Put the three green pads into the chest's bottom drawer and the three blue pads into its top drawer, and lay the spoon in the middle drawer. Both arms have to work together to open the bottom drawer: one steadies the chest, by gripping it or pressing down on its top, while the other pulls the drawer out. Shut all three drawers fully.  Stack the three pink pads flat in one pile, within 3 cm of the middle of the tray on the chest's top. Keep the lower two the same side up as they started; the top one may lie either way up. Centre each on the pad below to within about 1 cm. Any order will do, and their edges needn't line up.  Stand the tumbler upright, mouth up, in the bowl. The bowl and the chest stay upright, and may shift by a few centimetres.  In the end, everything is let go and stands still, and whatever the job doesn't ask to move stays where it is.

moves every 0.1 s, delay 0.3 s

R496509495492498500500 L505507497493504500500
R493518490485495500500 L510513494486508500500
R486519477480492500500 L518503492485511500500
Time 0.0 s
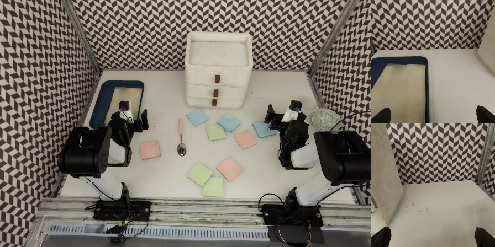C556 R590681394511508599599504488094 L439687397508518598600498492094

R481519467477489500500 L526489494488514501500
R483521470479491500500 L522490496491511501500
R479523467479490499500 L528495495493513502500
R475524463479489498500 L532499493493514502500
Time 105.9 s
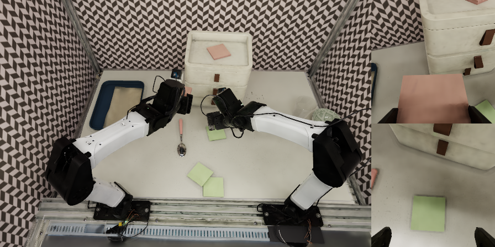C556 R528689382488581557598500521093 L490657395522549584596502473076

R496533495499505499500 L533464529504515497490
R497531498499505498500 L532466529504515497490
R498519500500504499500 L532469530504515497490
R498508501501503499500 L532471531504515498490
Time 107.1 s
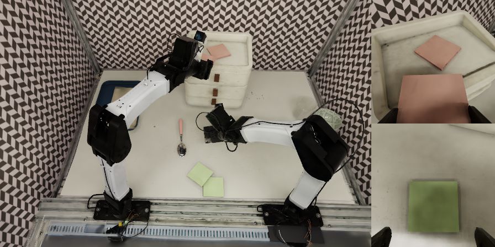C556 R526704378491583555599500516093 L511643421544546577587500450076

L511481509505506497490
L511481510505506497490
L511482510505506497490
L511483509505506497490
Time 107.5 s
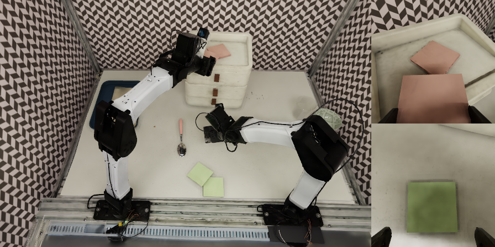C556 R527704378492583556599499515093 L514643424546546576585500448076

L509484506505505497490
L507484504505505497490
L506483503505505497490
L506483502505505497490
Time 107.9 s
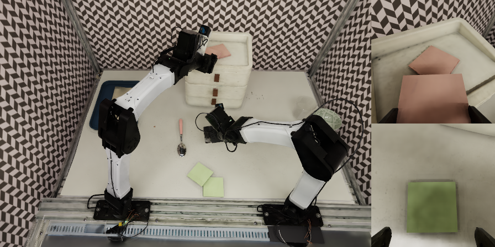C556 R527704378492583556599499515093 L515642426548546575585500447076

L506483503505504497490
L506483502505504497490
L506484502505503498490
L504489502504502498490
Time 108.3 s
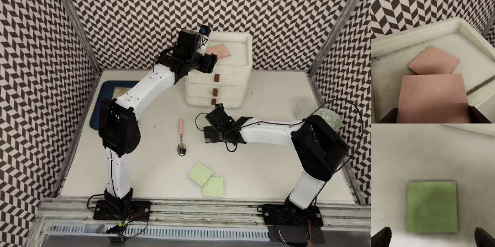C556 R527704378492583556599499515093 L516642426549545575584500446076

L503492502503501499490
L502496502
L501498502
hold
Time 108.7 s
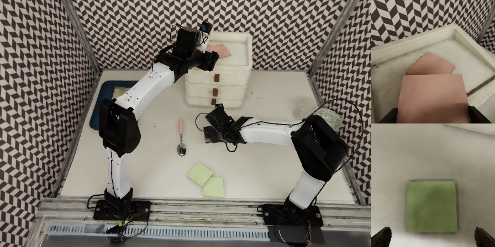C556 R527704378493583555599499515093 L517639426551542575582500443076

hold
hold
hold
R497507504500499501500 L505502509
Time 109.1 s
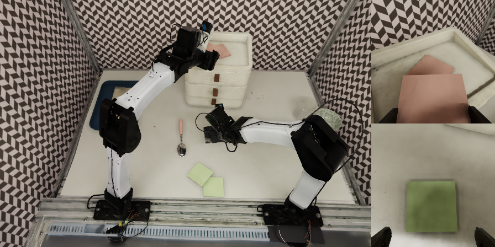C556 R527704378493583555599499515093 L517638427552541575582500443076

R495515508501499502500 L511505519
R495520508 L515508526500500499490
R497520508501499502500 L515515527
R499516506 L514518524
R500512506 L512516521498500501490
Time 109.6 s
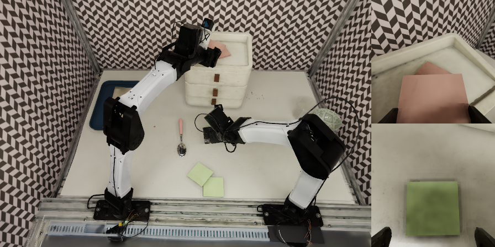C556 R526708379492583555599499515093 L521637432553538576582500443076

R500509505 L508514514
R502506503500500501500 L506515510
R502504502 L504515508497500501490
R503503502 L504515507
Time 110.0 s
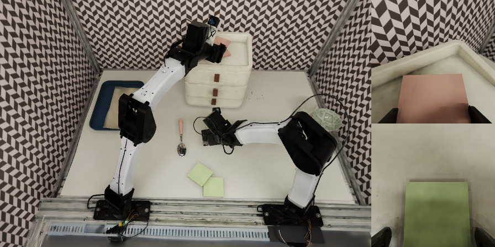C556 R525712379492583555599499516093 L526640441553536577582500443076

R503503502 L503516505497500501490
R503502502 L502515504
R503502502 L501515502497500501490
R503502501 L501514502
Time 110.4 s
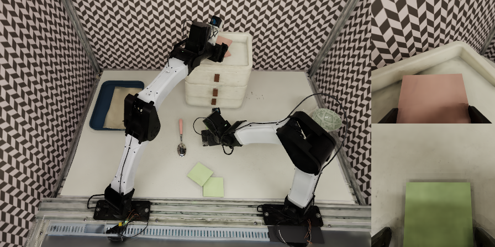C556 R525713380491583555599500516093 L528642443553536577582500443076

R502502500 L502515502
L501514502
L501514501
L501515500497500501490
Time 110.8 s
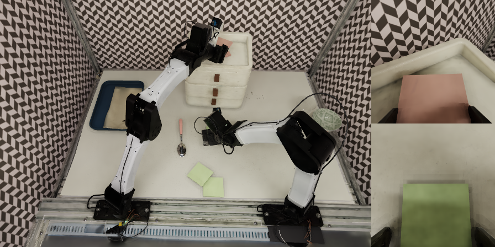C556 R525713380491583555599500516093 L528644444553537577582500443076

L500516500497500501490
L500516500496500501490
L500514500497500501490
L500506499
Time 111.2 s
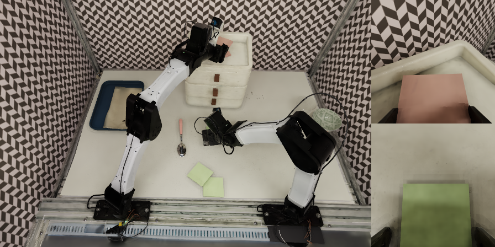C556 R525713380491583555599500516093 L528644445553536577582501443076

L499504499
L499502499
L499502498
L499502498
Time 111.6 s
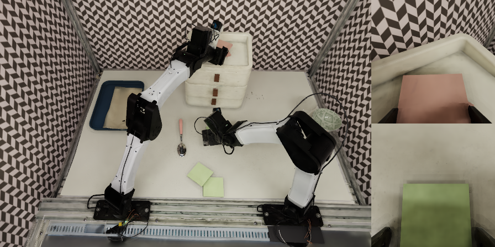C556 R525713380491583555599500516093 L529647445553537576582500443076

L499502498
L499502498
L499502498
L499502498
L499502498
L499502498
L499502498
R500500499500500499460 L499502498498500501519
R500500499500500499460 L499502498498500501519
R500500499500500499460 L499502498498500501517
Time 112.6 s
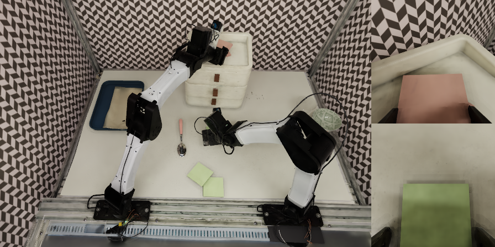C556 R525713380491583555599500516093 L529647445553537576582500443076

R500500499500500499460 L500494501
R501500499500500499460 L500495501
R501500500500500499460 L500494501
R502493497498499498490 L493488494499498501500
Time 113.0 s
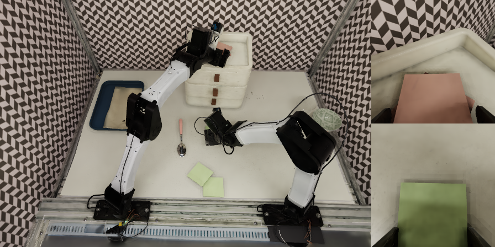C556 R525713380491583555599500516074 L528649444552540575582500443093

R503487495497497497490 L487482487497497503500
R500479494497491498490 L480475477496493503500
R497472493498484500490 L475469469497490503500
R495474495500485502490 L479469475500490502500
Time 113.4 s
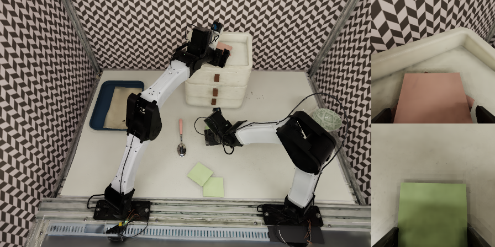C556 R525713380491583555599500516074 L528649444552541575582500443093

R494472497502485504490 L480473472501490501500
R494473496503485505490 L483482468500491502500
R495473495503485505490 L482494462497490503500
R495471494503484505490 L482494461497490502500
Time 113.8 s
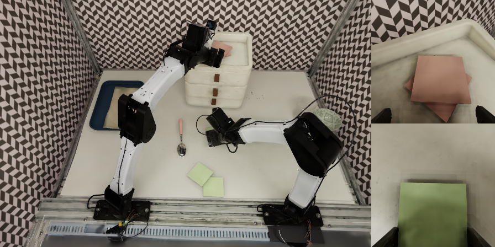C556 R527710377489586550596497526074 L520644437545548575586500449093

R494471494504484506490 L480493461498490501500
R495473492504484506490 L480494462498490501500
R496475491504484506490 L480500464498490501500
R497476491504483506490 L481505466498489501500
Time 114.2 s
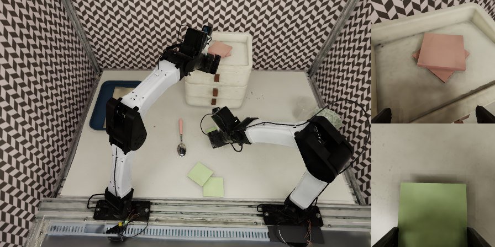C556 R528706374481587546591498540074 L513646423535557574590500457093

R496477492504484506490 L482510468497490501500
R497478491504484506490 L484514470497490501500
R496479490504483506490 L484516472497490501500
R497481490505484506490 L485518473497490501500
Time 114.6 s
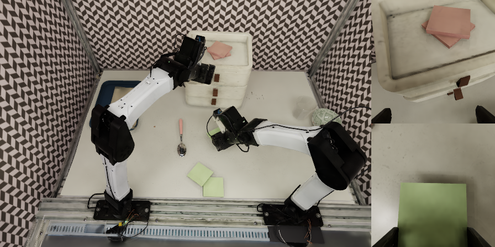C556 R530703370474587543585499552074 L505650411527563573594500465093

R498483491505484506490 L486520475497490501500
R498485491505484506490 L487523476497490500500
R498486493505484506490 L488524478497491500500
R497488493505483507490 L488526479497491500500
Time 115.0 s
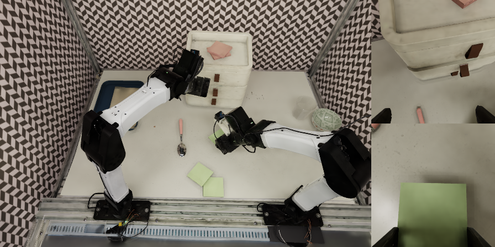C556 R532702365469587539578499563074 L500658401519570569596501472093

R496490493505483507490 L489526481497491500500
R496491494505483507490 L490526482497491500500
R494491496506483507490 L492528483497490500500
R493492498507483508490 L492529484497490499500
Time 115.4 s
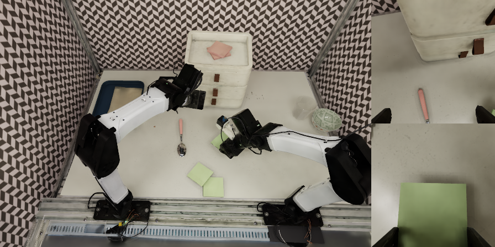C556 R535704361464587534569500572074 L495670393512577563598501480093

R492492499507484508490 L492530485497491499500
R491494502507484508490 L492531487498491499500
R489494505507485508490 L495530489498491499500
R489496507507486508490 L497527492499492498500
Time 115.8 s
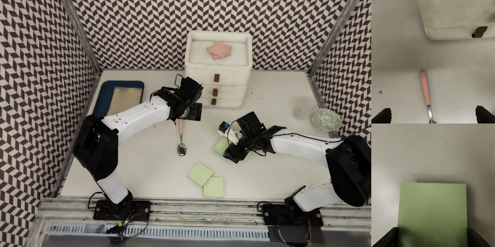C556 R537708358460588527559502581074 L491682386505583556599502488093

R489497506506488507490 L500519496501493498500
R489498505505491507490 L501520499501494499500
R488497506505494507490 L502520501500495500500
R489497506505496507490 L502522501500496500500
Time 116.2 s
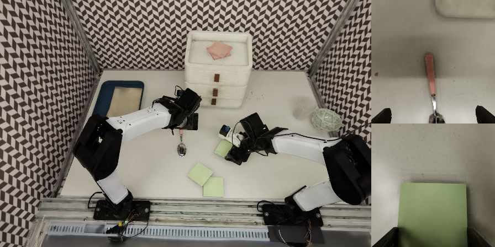C556 R538710358457587525551501586074 L488691382501586551600501495093

R489496507504497506490 L501522500499497501500
R490494507504497506490 L501519500
R490495506504497506490 L502515501500498501500
R492496505503498505490 L502514502
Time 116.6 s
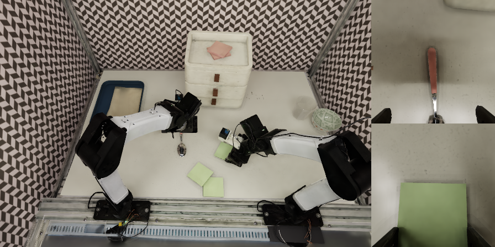C556 R538713357455586524548501588074 L487697381499588548600501501093

R492497504502498505490 L501515501500499501500
R493498503502498504490 L501515501500499501500
R494499502501498504490 L501515500
R495499501501498504490 L502512501
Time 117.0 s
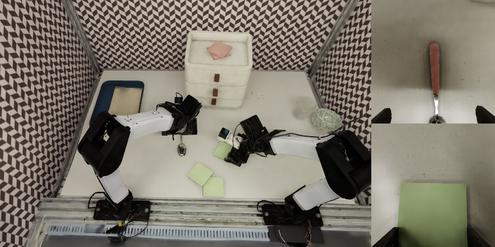C556 R537713358454585525547500588074 L486700380498588547600501503093

R495499501501499503490 L502509501
R496498500501499503490 L503507502
R496498500 L503507502
R496498500 L502507501
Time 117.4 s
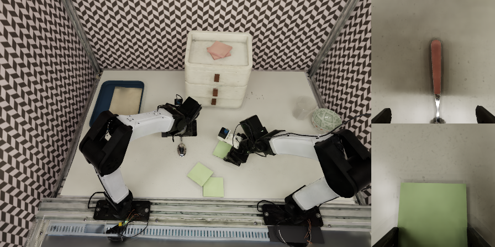C556 R536713359452584525547500588074 L486701380497589546600501504093

R496498500 L502507501
R497498500 L501506501
R497498501 L501503501
R497498501
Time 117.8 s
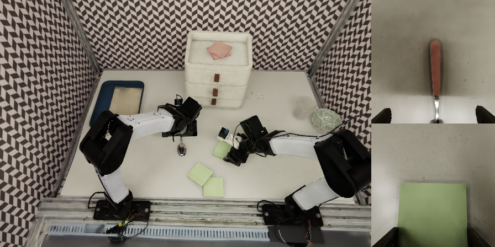C556 R536713359452584525547500588074 L486702380497589546600501504093

R497498500
R498498500
R498498501
R499498501
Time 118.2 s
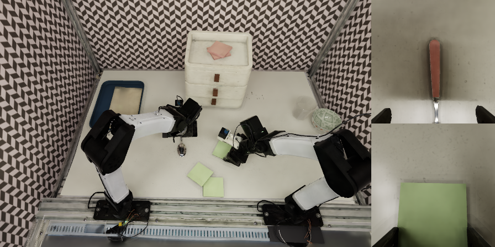C556 R536713359451584525546500589074 L487703380498589546600501504093

R499498501
R499498501
R499498501
R499498502
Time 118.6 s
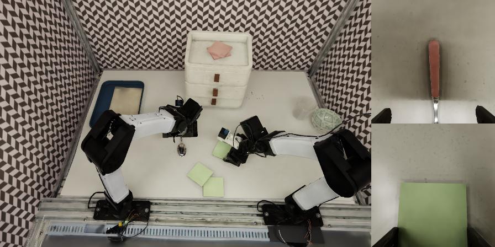C556 R536713359451583525546501589074 L487703381497588547600501503093

R500498502 L502509502500499499460
R500498502 L504515504500499499460
R499498502 L505518505500499499460
R499498501 L504517505501499499476
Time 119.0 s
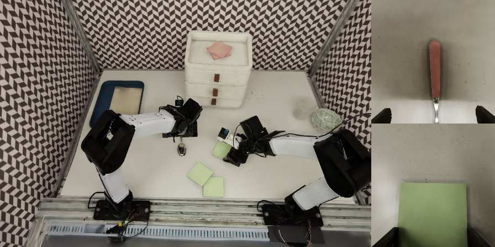C556 R536713359451583525546501589074 L487703381497588547600501504076

R499498501 L504512505501500498484
R500498502 L503509505
R500498502 L503508505
R499498501 L502508504
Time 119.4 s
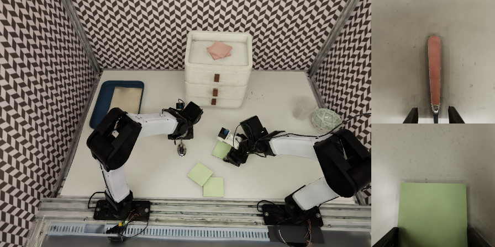C556 R536713359451583525546501589074 L487709381496589546600503504033

R499498501 L501509503
R499498501 L500509503500500499500
R500498502 L500508502
R500498502 L500505503
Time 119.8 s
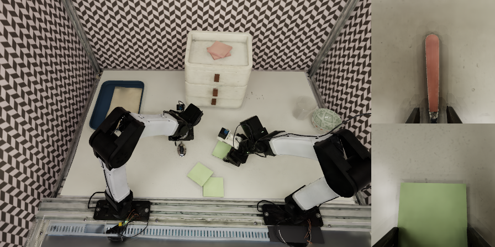C556 R536713359451583525546501589074 L487712381497588547600502504031

R500498501 L500503502
R499499501 L500503501
R499499501 L500503500
R499498501 L499503501
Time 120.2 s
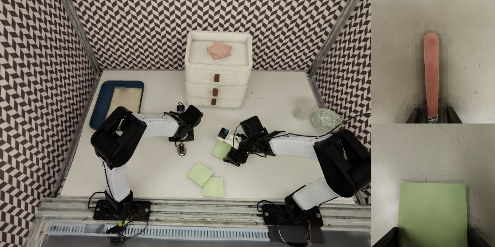C556 R536713359451583525546501589074 L488713382497588548600501504031

R500499502 L499503500
R500499502 L500503499
L499503499
L499503499
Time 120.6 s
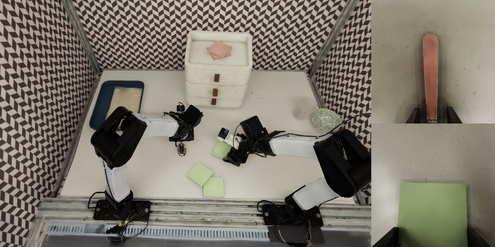C556 R536713359451583525546501589074 L488713382497588548600501504031

L499503499
L499503498
L499503499
L499503499
R500499500500500500521 L499503498498500501470
R500500500500500500521 L499503498498500501470
R500500500500500500518 L500503497498500501487
L500502497498500500491
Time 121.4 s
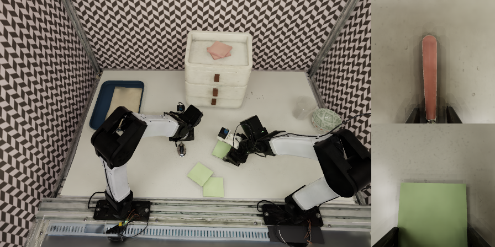C556 R535713359450583525546500589075 L488713383497587549600501504013

L500502497498500500491
L500502497498500500491
L500496497
L500491497
L500487497
L501484498
L501481499
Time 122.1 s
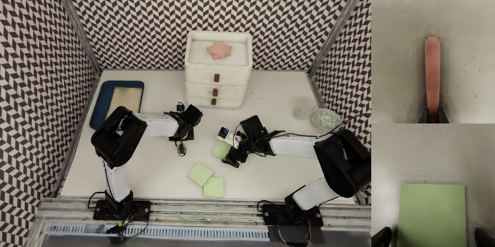C556 R535713359450583525546500589093 L488713383497587548600501504010

L502479499
L502477500
L502475501
L503474502503500498491
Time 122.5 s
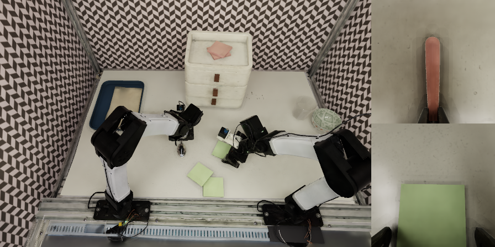C556 R535713359450583525546500589093 L487713382496589546600502504010

L503475503503500498491
L504475504504500497491
L504476505505500497491
L505476506505499497491
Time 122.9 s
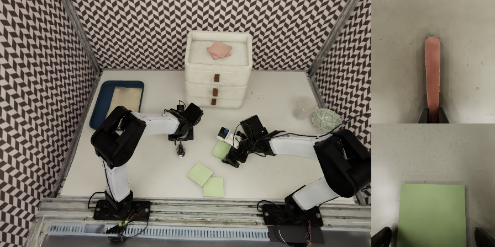C556 R535713359450583525546500589093 L487712381495590543600504504010

L505477506505499497491
L505476506506499497491
L505478507506500496491
L506482508506500496491
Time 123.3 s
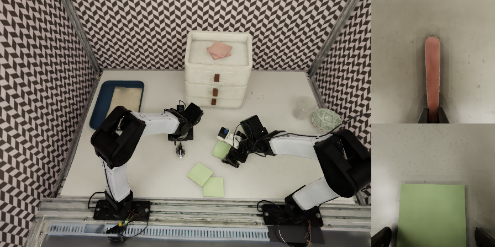C556 R535713359450583525546500589093 L486712380494591542600505503010

L504489506504500498491
L502497504
L501501502
L500501502
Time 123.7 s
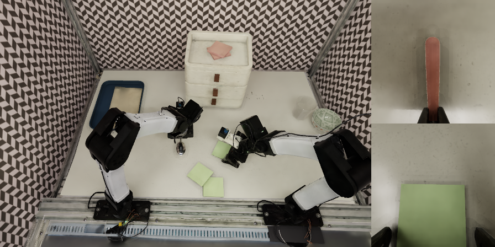C556 R535713359450583526546500589093 L487706381497589546600501504010

L500501502
L500501502
L500501502
hold
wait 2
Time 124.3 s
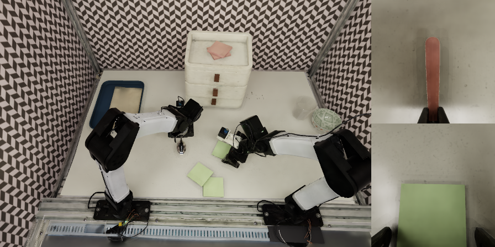C556 R535713359450583525546500589093 L488706382497589546600501504010

L499502500
L500502499
R502489499499502500500 L496492497499502501491
R503479499498505500500 L492483495499505502491
R500469507502511504500 L486474495500508502491
R496464516506517507500 L482465495501509501491
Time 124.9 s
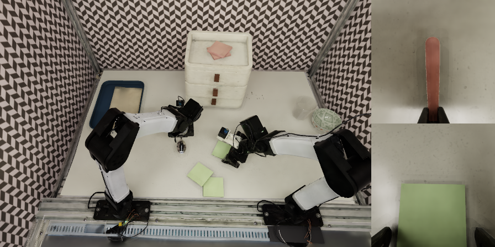C556 R535713359450583525546501589093 L488706382497588547600501504010

R495468521508521509500 L476461495502510500491
R493470524508524510500 L472465492501511500491
R491471527510524511500 L469470489500512500491
R491471530511525511500 L468476486498513501491
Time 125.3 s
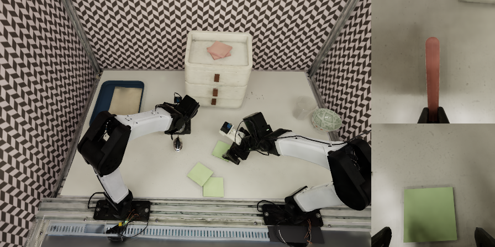C556 R536704360450580532554500584093 L484698383498587549600502499010

R492472532512525511500 L469479485497513501491
R492472533512525511500 L470479485497513500491
R491473534513525511500 L471477486498513500491
R490474534513525510500 L472475487499513499491
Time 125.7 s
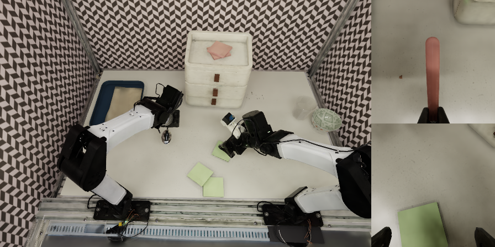C556 R533696367452572550572500570093 L473684384503584555600501492010

R488477536513524510500 L474473488500513499491
R488478538514524509500 L476469490502513498491
R492480531512519508500 L488475492502511497491
R493478532513520508500 L491476494502510497491
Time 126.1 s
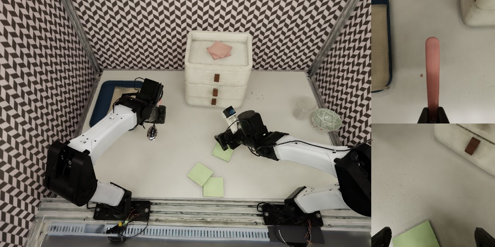C556 R531692373458565564583499556093 L463677383506583555599502487010

R494476534515522508500 L492478495502509497491
R491477538516524508500 L493483496501507497491
R491478538517525507500 L499486496502506497491
R493480538517525507500 L506491495501506497491
